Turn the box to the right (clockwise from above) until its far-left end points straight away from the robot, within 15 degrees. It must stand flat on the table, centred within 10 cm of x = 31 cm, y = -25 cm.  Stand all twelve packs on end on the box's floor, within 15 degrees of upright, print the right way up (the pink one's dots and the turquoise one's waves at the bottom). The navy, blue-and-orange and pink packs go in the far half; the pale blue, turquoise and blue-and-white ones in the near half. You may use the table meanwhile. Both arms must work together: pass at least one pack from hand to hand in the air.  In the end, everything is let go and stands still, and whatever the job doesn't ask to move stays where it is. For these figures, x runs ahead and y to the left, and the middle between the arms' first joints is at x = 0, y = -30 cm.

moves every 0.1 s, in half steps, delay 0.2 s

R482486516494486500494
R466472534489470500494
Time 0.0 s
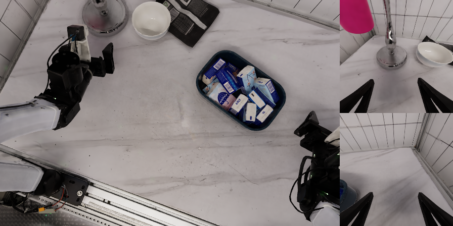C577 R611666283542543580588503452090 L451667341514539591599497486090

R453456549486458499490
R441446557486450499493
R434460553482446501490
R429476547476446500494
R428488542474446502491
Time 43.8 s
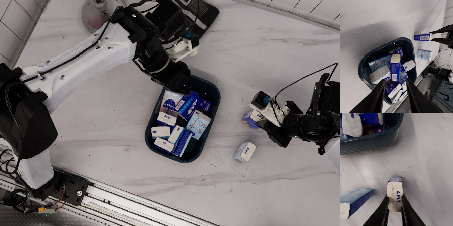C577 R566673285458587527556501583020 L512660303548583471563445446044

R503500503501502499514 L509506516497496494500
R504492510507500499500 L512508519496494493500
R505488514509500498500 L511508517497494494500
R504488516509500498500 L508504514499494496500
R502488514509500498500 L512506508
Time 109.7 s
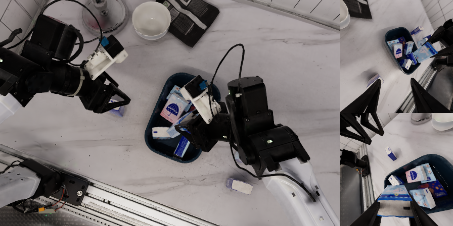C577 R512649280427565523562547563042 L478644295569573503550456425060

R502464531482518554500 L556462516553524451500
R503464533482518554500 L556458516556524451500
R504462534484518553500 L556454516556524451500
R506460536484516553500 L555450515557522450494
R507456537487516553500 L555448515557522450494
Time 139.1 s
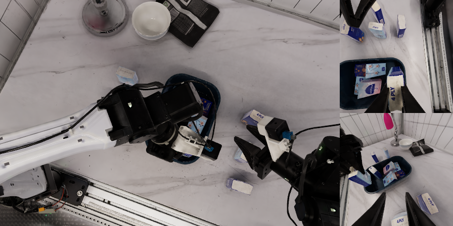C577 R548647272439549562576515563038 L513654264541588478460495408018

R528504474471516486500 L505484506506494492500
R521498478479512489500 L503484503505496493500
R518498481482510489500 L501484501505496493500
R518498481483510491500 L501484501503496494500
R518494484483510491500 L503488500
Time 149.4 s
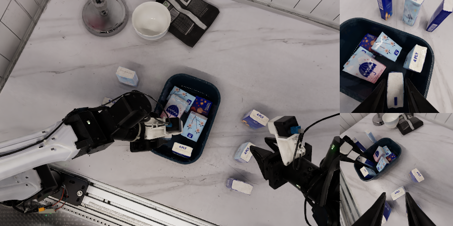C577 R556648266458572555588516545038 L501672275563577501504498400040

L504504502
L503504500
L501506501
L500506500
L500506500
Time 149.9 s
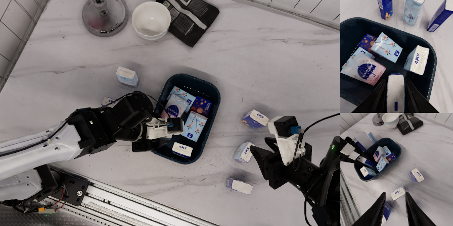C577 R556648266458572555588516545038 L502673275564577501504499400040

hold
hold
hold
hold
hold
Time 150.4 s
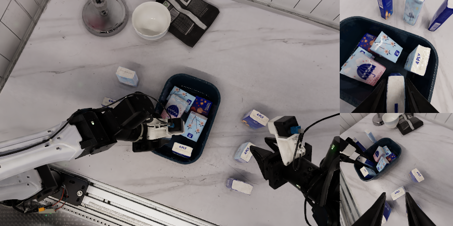C577 R556648266458572555588516545038 L502673275563578502504499400040

L500500500500502500473
L500500500500502500473
L500500500500500500486
hold
hold
hold
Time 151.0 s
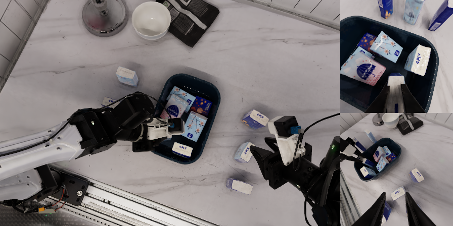C577 R556648266458572555588516545038 L502674275563578502504499400018

L500468500500500500506
L500438500
L500424500
L503404500
L499400499
L496414496
R494498505513492493500 L493424495
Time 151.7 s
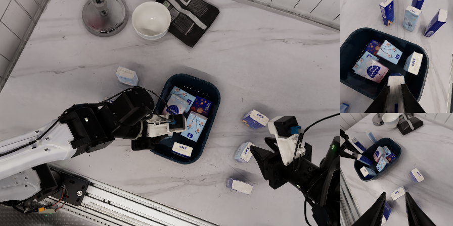C577 R556648266458572555588516545038 L503662276564577502504500400018

R488496511526486484500 L490436493
R485496514538482479500 L494446497487496501500
R485498514544480473500 L503450503479492495500
R491494519548480469500 L514460509466488490500
R492492524549480468500 L519472515457484488500
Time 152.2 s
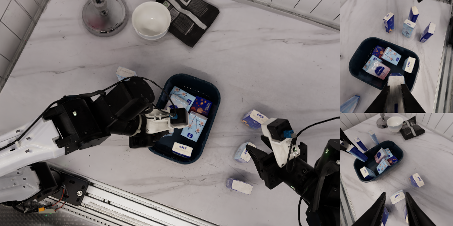C577 R553647267458567561584505554038 L504651276563577501504497400018

R493490525551480467500 L523480517450482487500
R493488525551482467500 L526478514448482485500
R493486525551482467505 L531472513448482482500
R493484525554482467505 L536466516448482480500
R493484525554482467500 L537462520447480478500
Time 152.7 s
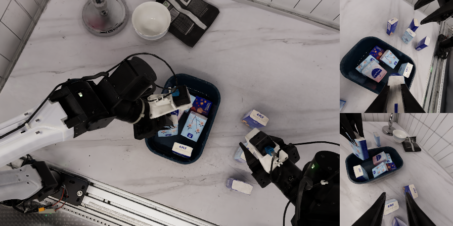C577 R549647270458556571574475563040 L507652279567573488516470406018

R492484524554482467500 L539462521449480477500
R489480524555482468500 L539460521449480477500
R489478524555482468500 L539460521449482477500
R489476524555480468500 L539458524450482478500
R488478522555480468500 L539458527451482477500
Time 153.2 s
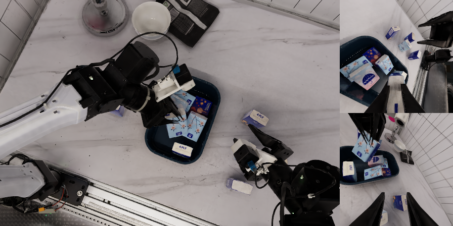C577 R546646273456542580558446561043 L512651283575562477525441423018

R485480519555478468500 L536458527451480477500
R482480516556478470500 L537458528450480475500
R481476515556478470505 L534460528449480477500
R480474513556476470505 L533468527447482478500
R478472512558476468500 L529474525447482481500
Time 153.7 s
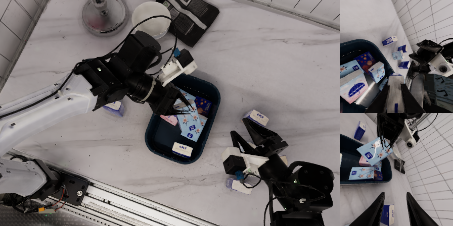C577 R544646277451527583539422549045 L518648287584547472527420447018

R478472512559476470500 L529474525447482481500
R480474508559478470500 L527472527448482480500
R481472506559478470500 L529468528448482480500
R487472501545484478500 L527468529453482481500
R493476495533492486500 L524466529458484481500
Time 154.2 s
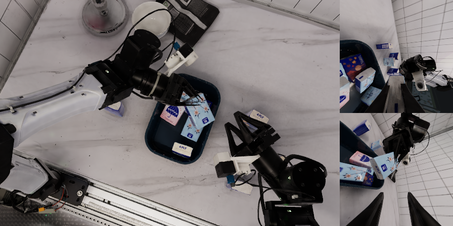C577 R539644281442513580518406528047 L524648291591531471525405480018

R499480493520496492500 L519466526465486483500
R503490494512500495500 L512470519476492486500
R506502495 L509474516479492486500
R506504495 L509478516478492488500
R506504497 L511484517476490489500
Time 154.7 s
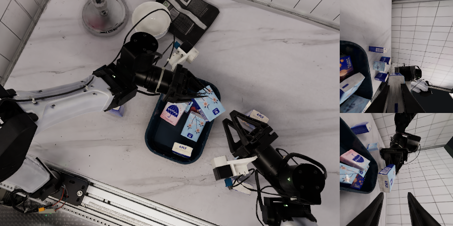C577 R537641281438506578511402516047 L528645295595519475520402502018

R506504497 L512484519478490491500
R506502500 L506484516486492491500
R503502500 L502484514493494493500
L500488511497496494500
L501492510
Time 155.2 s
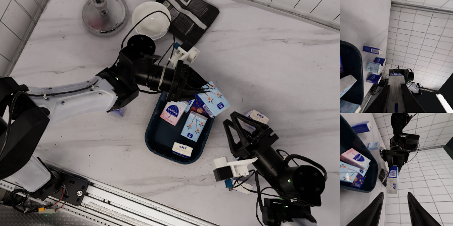C577 R538641280438506579511402516047 L529644296597512477516402515018

L500494508
L500496508
L501496507
L500498506
L500500506
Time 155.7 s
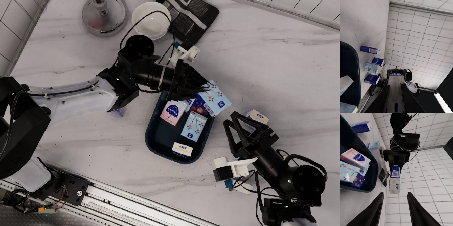C577 R538641280438506579511402516047 L530643297597510477514402516018

L498498504
L498498504
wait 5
R491500508499504501500
R481500515499506501500
R474502524499508501500
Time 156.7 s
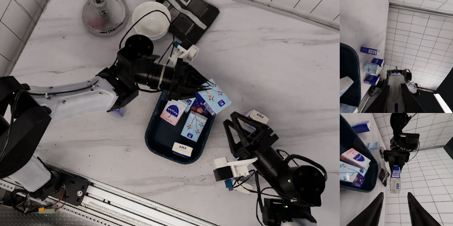C577 R538641280439506579511402516047 L530643297597510478514402516018

R475502532499508501500
R483498540499510501500
R488488543503508500500
R488486541504506502500
R489490538
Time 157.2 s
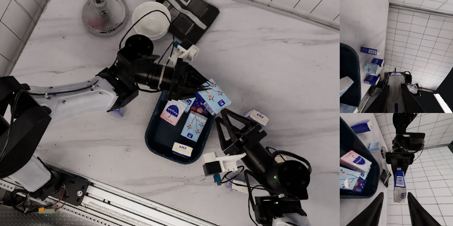C577 R533643284441508580511402517047 L530643297597510478514402516018

R489492529
R489488526
R489488526
R489488526
R491490525
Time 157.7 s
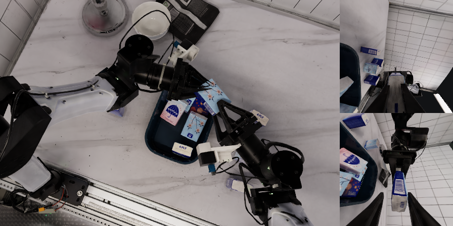C577 R531643288442508581510402517047 L530643297597510478514402516018

R492490518
R494490514
R495488510503500503466
R497488506503500503466
R497490506503500503482
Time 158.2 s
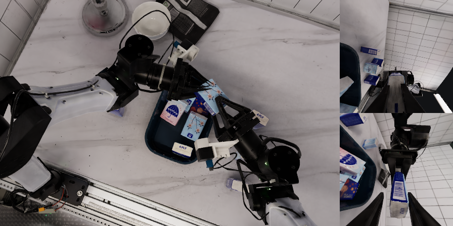C577 R530643290442508581510402517032 L529643297597510478514402516018

R496496504 L501496499
R496496504 L501496499
R497496503
R497496503500500500506
R496496504
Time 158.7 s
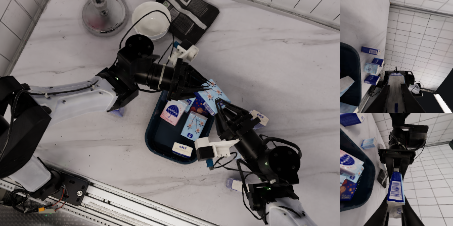C577 R530643290443507582512402516018 L529644297597511478514402516018

R496496504
R497496503
R497498503
hold
hold
hold
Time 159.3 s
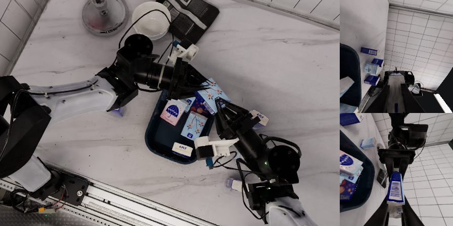C577 R530642291443507582512402516018 L529643298597510479513402515018

hold
L500502500499500501522
L500500500499500501522
L500500500499500501513
R504502499
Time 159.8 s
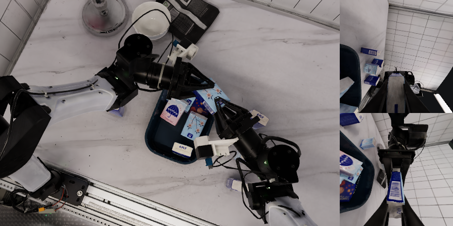C577 R530642291443507582512402516018 L529643298597510479513402515039

R504502499
R506502500
R504502502 L470498506
R503502500 L441494513
L417490514
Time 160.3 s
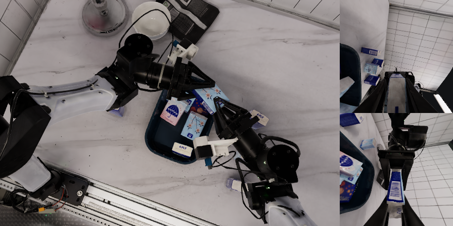C577 R530642291443507582512402516018 L529643298597511479514402516039

L417490511
L434494499501506499500
R492504494487504498500 L432506473509512510500
R482504489475510493500 L421512453516516523500
R483502488475512493500 L430512453516516523500
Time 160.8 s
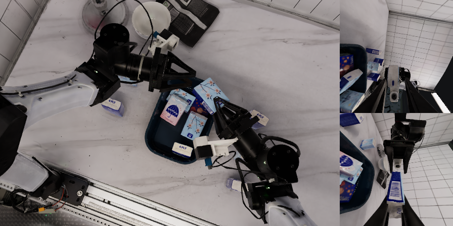C577 R530643291443508582511402518018 L516641303598511481514402515039

R482498489469516493500 L426516449520518528500
R488516490459520491500 L421528450520520533500
R492522491463518493500 L431530458513516529500
R491520487458522493500 L424526459517516530500
R491524484454524491500 L418528459520516536500
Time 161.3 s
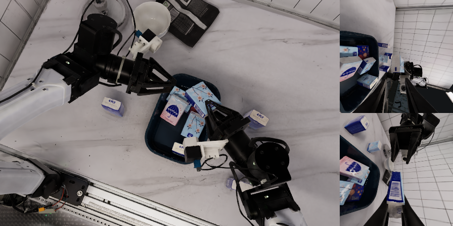C577 R524641288447523582508406532018 L503639298593529478529404498039

R484518480448526491500 L409526469525518542500
R485516478448528491500 L403522472529518544500
R490522474444530489500 L403524472528520545500
R491528470442532488500 L401526469526520546500
R493534469441532486500 L401524472526522546500
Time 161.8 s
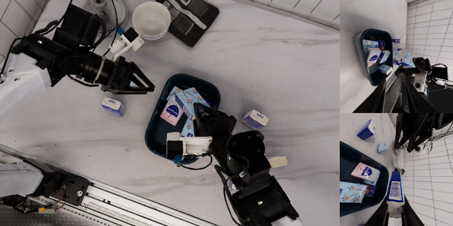C577 R517641286458547578508417555018 L489641296582553479549415479039

R493540466440532485500 L401520475529522546500
R493540463440530485500 L403518478529520546500
R493534460441530486500 L403516481529520546500
R492532459441530486500 L404516488528520545500
R492530456441530486500 L404516493526518546500
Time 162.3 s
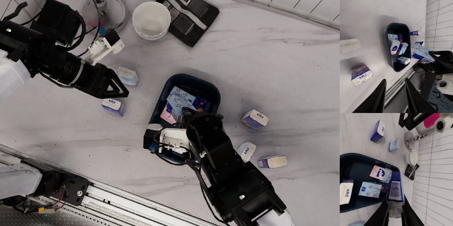C577 R511643283472572563512437577018 L473644295563576485566438457039

R492528453441530484500 L408518498526518546500
R493526452441528484500 L408518501526518546500
R494524449441528484500 L432512497518514535500
R494524446441528484500 L456508494509510522500
R492522442438526483500 L476506489501506513500
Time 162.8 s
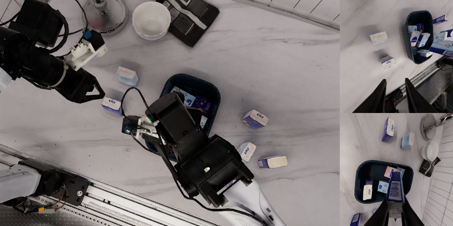C577 R505645280485590542521462590018 L458646297541591497573465441039

R490520439438526483500 L485504489498504507500
R491520437440524485500 L489502488
R496518433443522485500 L491502487
R500516435450518487500 L493502490
R505516444462514489500 L495502491
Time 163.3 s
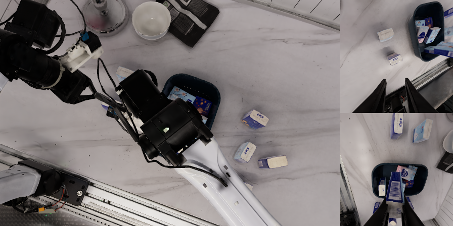C577 R499647278495599516532486594018 L456646297536593498573470439039

R512520451471510489500 L497502494
R512522459479506492500 L499502496
R508522468483504494500
R507524472485502495500
R505520476487502495500
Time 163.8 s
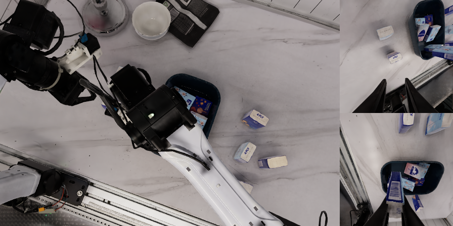C577 R499649273498600504537497593018 L455646296536593497573470439039

R502516479489502497500
R504512480490502495500
R504512480490502495500
R504512480490502495500
R505512479490500495500
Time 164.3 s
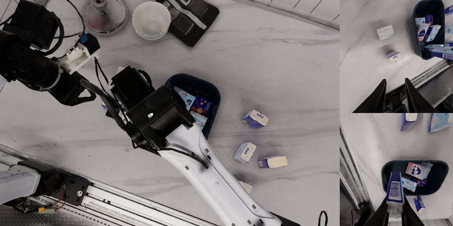C577 R499650273499600503537498593018 L455646296536593497573470439039

R505512482490500495500
R505508485492500497500
R505504490494500497500
R503502494
R503500497
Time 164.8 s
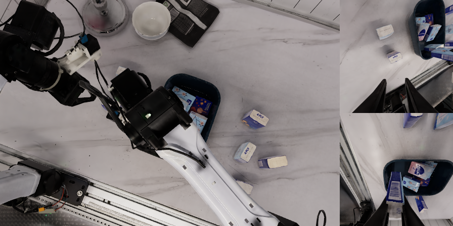C577 R499651271500600500537500593018 L455646296536593497573470439039

hold
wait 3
R500502497
R500504494499498496500
R500528494
R500548497
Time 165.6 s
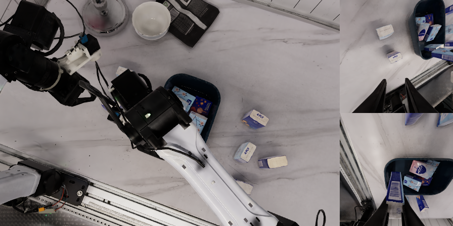C577 R500652270501600498537502593018 L455646296536593497573470439039

R500568500
R495564510506500503500
R491536517511500506500
R489526521512500508500
R488520519512500508500
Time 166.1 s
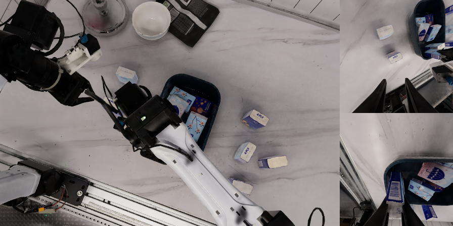C577 R501665267506600492536505593018 L455646296536593497573470439039

R492522515511500506500
R492518515511500506500
R492512515511500506500
R492508515510500505500
R492500515508500506500
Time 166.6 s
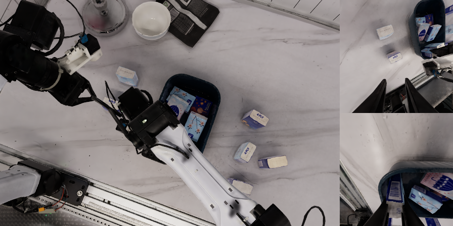C577 R501672267505600494536504593018 L455646296536593497573470439039

R495502513507500505500
R495506510507500505500
R498510507506500503500
R497506508506500503500
R495500510506500503500
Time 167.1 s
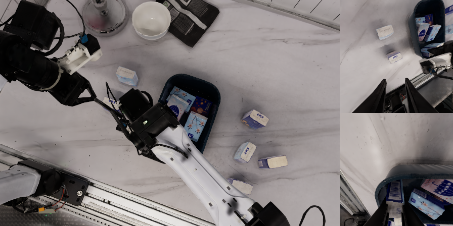C577 R500675268504600495536503593018 L455646296536593497573470439039

R497498511506500503500
R497498508506500503500
R497498508506500503500
R497498508
R498496507
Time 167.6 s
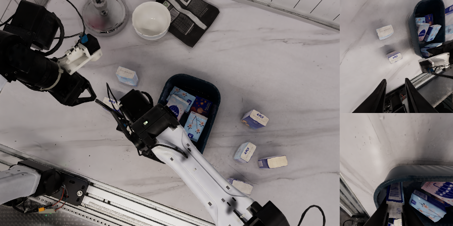C577 R500675268504600495536503593018 L455646296536593497573470439039

R498496507
R498494507
R498494507
R498494504
R500494503
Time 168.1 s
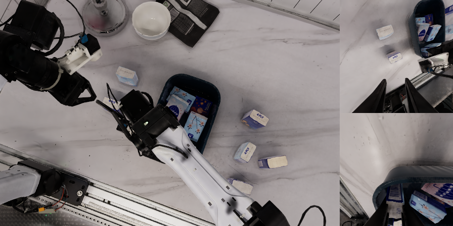C577 R500675268503600496536502593018 L455646296536593497573470439039

R500496503
R501496501
R501496501
hold
hold
hold
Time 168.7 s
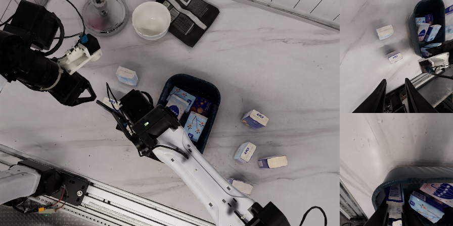C577 R500675269502600498536501593018 L455646296536593497573470439039

hold
R501498499499500499515
R500498497499500499515
R500498497499500499509
hold
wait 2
